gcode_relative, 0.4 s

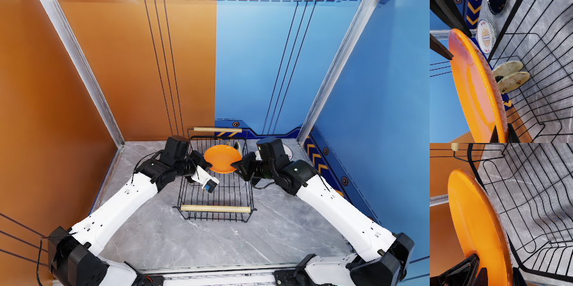R 315 -69 301, 54 58 -61, -45 -41 -79, 19. L 333 33 291, 46 -67 -58, -34 47 -82, 6. Camera -99 34 852, 70 -4 -71, -4 -100 1

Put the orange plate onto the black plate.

T1 G91 G1 X-0.1 Y-0.4 Z-0.1 A-0.1 B0.0 C-0.1 S8.4
T2 G91 G1 X-0.2 Y-0.9 Z1.0 A0.0 B0.0 C0.0 S0.6
